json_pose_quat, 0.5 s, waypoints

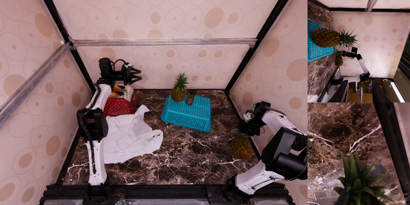R 305 -470 83, 15 -5 -99, -41 -91 -1, 18. L 537 144 334, 5 -100 0, 2 0 100, 36. Camera -53 64 796, 64 0 -77, -1 -100 0
{"right": {"position": [0.305, -0.470, 0.083], "rotation": [0.010, 0.974, -0.212, 0.077], "gripper": 0.018}, "left": {"position": [0.537, 0.144, 0.334], "rotation": [0.707, 0.707, 0.023, 0.011], "gripper": 0.036}}

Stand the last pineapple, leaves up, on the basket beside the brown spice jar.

{"right": {"position": [0.348, -0.470, 0.222], "rotation": [-0.007, 0.912, -0.130, 0.390], "gripper": 0.000}, "left": {"position": [0.537, 0.142, 0.333], "rotation": [0.707, 0.707, 0.025, 0.010]}}
